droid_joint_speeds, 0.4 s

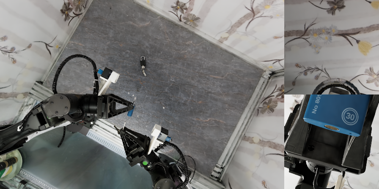R joints 70 54 46 18 1 69, 123 30 404, 35 92 16, 38 2 -92, 17. L joints -35 52 60 -6 29 -86, 207 54 429, 43 -90 1, -11 -4 99, 37. Camera 234 31 920, 5 2 -100, 48 -87 1

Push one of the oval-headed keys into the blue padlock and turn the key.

[0.00, 0.01, 0.00, 0.02, 0.01, 0.00, 1.00, 0.00, 0.00, -0.01, 0.02, 0.00, 0.00, 0.74]
